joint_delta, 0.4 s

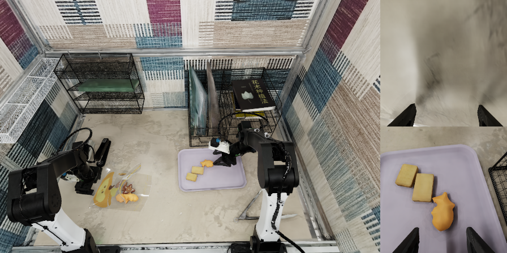R joints 1 115 75 -44 -47 -82, 377 -179 64, 5 72 -69, 100 -9 -2, 54. L joints 12 99 55 -46 -2 -70, 275 368 21, 0 3 -100, 99 -13 -1, 70. Camera -123 -68 909, 63 0 -77, -2 -100 -2

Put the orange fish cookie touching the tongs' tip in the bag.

R500539459601429512501 L500500500500500500501
